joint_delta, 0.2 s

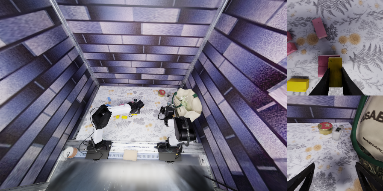R joints 3 88 19 42 11 1, 369 -327 79, 89 -17 -43, -16 -98 7, 94. L joints -49 115 81 -38 -20 -45, 334 13 54, 45 1 -89, -1 -100 -2, 27. Camera -126 -69 894, 63 0 -78, 2 -100 2

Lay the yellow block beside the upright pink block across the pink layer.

L498480479513482493473
